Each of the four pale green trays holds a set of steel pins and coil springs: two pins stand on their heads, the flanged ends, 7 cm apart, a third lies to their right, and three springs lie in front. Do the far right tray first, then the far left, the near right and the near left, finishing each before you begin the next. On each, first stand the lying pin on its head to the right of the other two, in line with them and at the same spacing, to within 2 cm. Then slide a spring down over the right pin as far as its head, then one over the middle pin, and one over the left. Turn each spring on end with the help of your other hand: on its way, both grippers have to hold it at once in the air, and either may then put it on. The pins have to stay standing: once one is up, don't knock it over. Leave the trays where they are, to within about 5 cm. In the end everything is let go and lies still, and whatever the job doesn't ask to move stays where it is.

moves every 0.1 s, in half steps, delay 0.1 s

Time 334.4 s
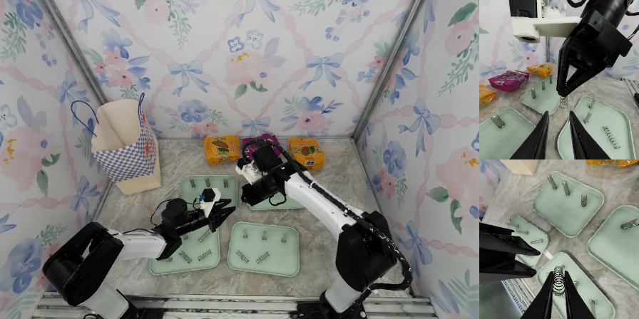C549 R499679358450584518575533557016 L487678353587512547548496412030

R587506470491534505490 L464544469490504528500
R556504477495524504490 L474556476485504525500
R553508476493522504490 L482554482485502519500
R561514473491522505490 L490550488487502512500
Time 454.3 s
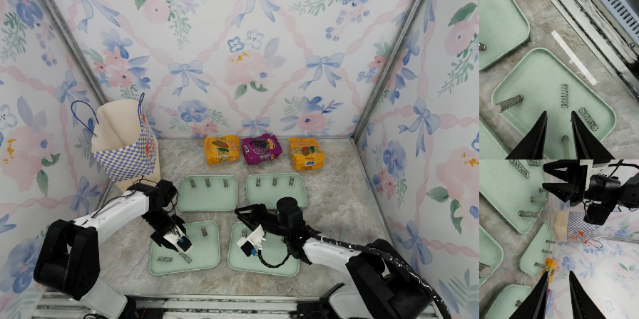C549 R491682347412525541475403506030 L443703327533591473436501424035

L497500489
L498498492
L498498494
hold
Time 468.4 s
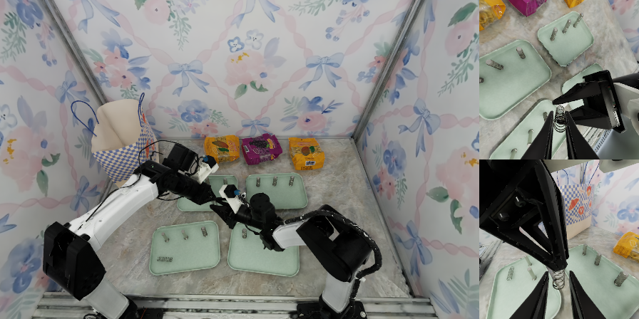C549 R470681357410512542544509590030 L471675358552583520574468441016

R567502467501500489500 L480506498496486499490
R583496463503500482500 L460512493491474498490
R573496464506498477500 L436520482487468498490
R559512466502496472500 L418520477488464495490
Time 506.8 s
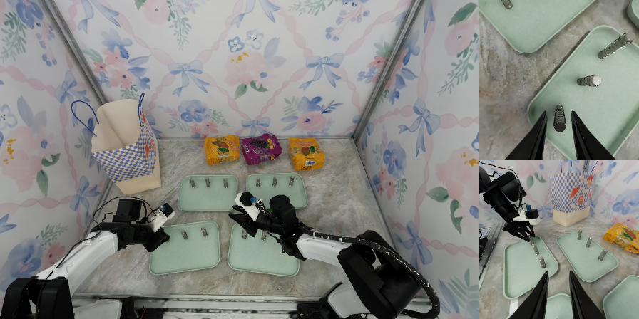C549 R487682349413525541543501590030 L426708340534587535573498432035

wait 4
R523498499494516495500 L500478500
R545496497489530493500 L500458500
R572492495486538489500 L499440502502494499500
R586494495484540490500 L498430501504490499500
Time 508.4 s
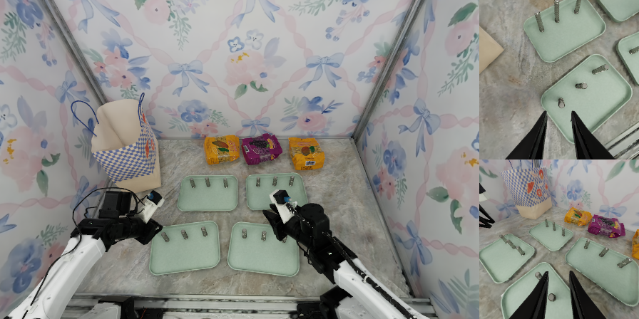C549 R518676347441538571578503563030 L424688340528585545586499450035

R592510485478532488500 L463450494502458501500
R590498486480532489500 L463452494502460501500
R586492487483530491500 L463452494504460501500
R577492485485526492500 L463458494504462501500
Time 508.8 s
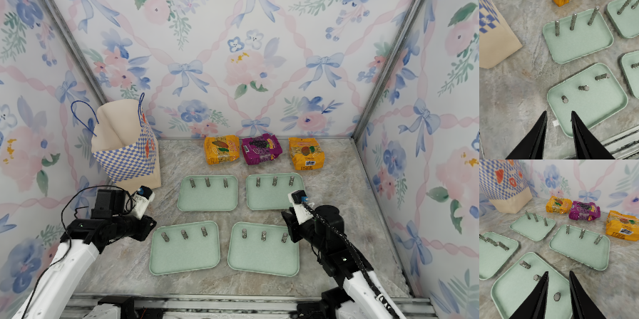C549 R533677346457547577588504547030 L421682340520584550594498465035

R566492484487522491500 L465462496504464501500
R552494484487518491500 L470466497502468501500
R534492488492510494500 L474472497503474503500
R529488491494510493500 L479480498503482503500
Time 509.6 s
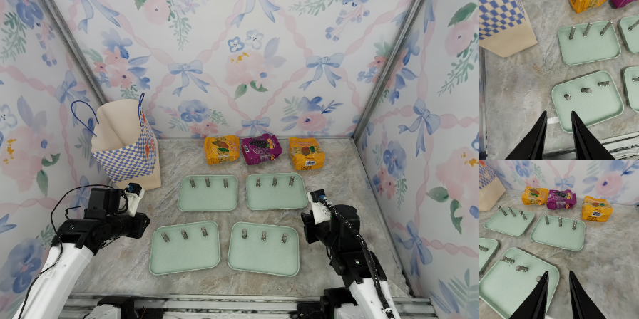C549 R547677343475556579596503528030 L417677339513584553598497481035

R524482497497514497500 L490486503505494503500
R524482497497514497500 L492490502
R520482496498512499500 L496496501
R514482498500508500500
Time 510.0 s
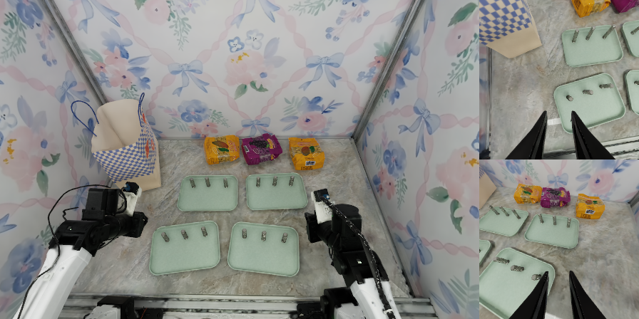C549 R550677343481558579597500523030 L416675339510583555599498484035

R508484500
R504482499
R502482499
R502482499
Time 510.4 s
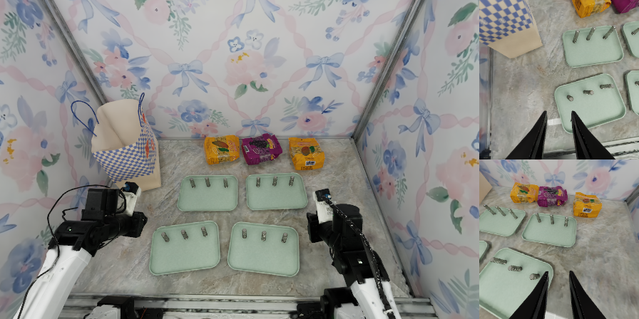C549 R551677343483559579598500521030 L416675339510583555599499485035

R502484499
R500490500
R500496500
hold
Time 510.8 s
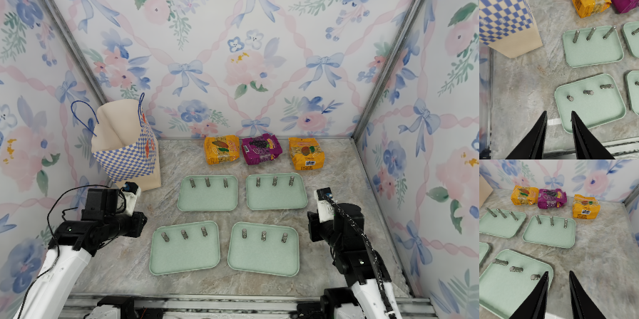C549 R552675343483558580598501520030 L416675339510583555599499485035

hold
hold
hold
hold
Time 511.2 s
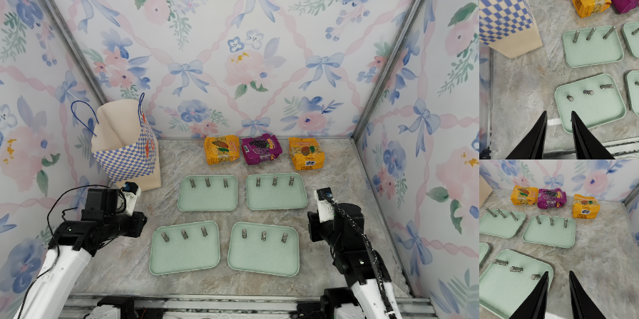C549 R552675343483558580598501520030 L416675339510583555599499485035

hold
hold
hold
hold
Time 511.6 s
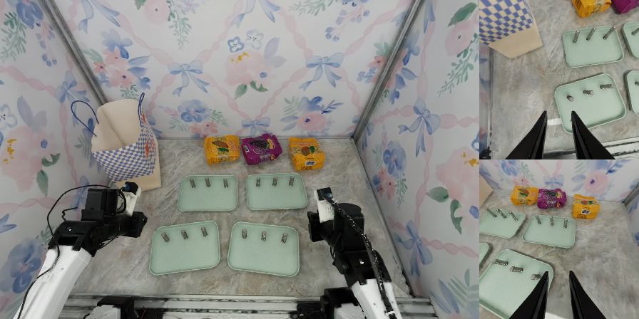C549 R552675343483558580598501520030 L416675339510583555599499485035

hold
hold
hold
hold
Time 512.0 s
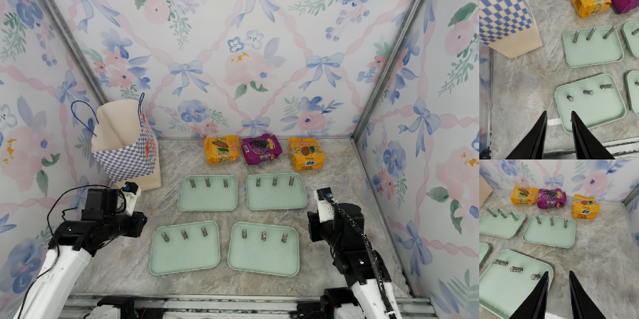C549 R552675343483558580598501520030 L416675339510583555599499485035

done
